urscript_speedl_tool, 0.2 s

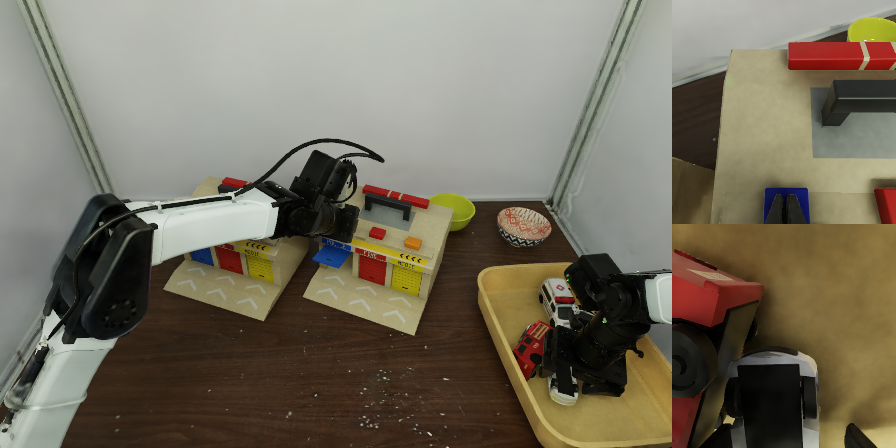R 381 647 398, -5 99 12, 92 10 -38, 61. L 14 522 660, 32 62 72, 91 0 -41, 0. Camera 669, 0 63 78, 100 0 0

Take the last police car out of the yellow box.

speedl(in_tool([0.000, 0.000, 0.000, 0.00, 0.00, 0.00]), a=5) # right
rq_move(200) # right
speedl(in_tool([0.044, 0.003, -0.023, 0.00, 0.00, 0.00]), a=5) # left
rq_move(255) # left
